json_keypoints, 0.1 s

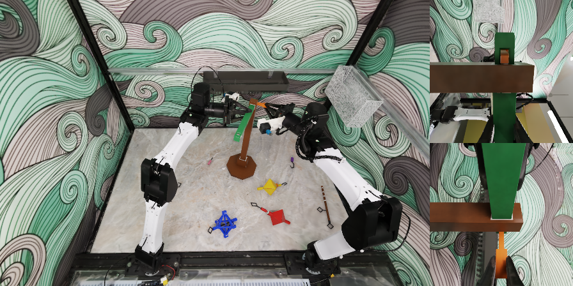R 459 -135 402, 79 62 -1, 1 1 100, 11. L 420 -55 403, -15 -99 0, 2 0 100, 20. Camera -135 75 876, 65 -1 -76, -1 -100 1
{"right": {"points": [364.4, -209.3, 403.9, 458.7, -135.4, 386.8, 459.0, -135.1, 418.1]}, "left": {"points": [438.2, 63.4, 402.5, 420.2, -55.2, 422.9, 419.3, -55.2, 383.0]}}

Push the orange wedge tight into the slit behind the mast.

{"right": {"points": [366.2, -204.0, 404.4, 461.2, -130.8, 393.4, 461.3, -130.8, 413.4]}, "left": {"points": [438.1, 63.3, 402.6, 419.7, -55.2, 413.1, 419.3, -55.2, 393.1]}}
